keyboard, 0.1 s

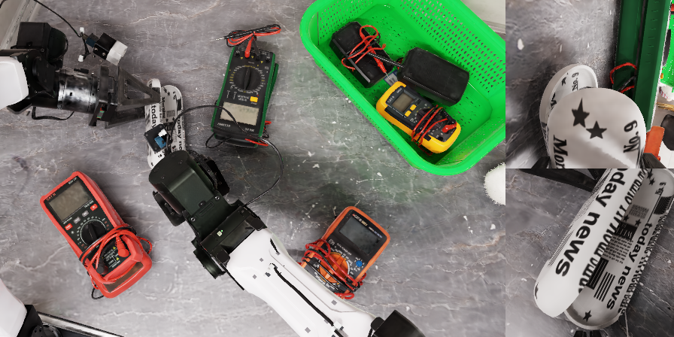R -122 702 203, -40 70 59, 83 0 56, 0. L -182 700 323, 88 48 5, 47 -88 4, 51. Camera 750, 0 96 29, 100 0 0

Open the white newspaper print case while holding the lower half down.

R> f1 w1 L> x41
